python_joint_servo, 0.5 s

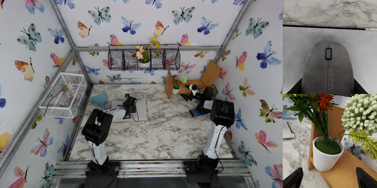R joints -16 130 78 37 -68 -28, 541 -300 135, 61 79 -10, 78 -58 24, 88. L joints -24 107 60 -7 -14 -24, 426 159 53, 62 -1 -78, 5 -100 4, 62. Camera -119 65 884, 64 -1 -77, -1 -100 0
right.servo_j([-0.280, 2.270, 1.354, 0.647, -1.185, -0.491])
right.gripper.move(0.088)
left.servo_j([-0.414, 1.865, 1.054, -0.129, -0.241, -0.415])
left.gripper.move(0.062)

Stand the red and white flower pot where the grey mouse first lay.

right.servo_j([-0.280, 2.270, 1.351, 0.647, -1.185, -0.491])
left.servo_j([-0.417, 1.877, 1.044, -0.128, -0.273, -0.400])
left.gripper.move(0.051)
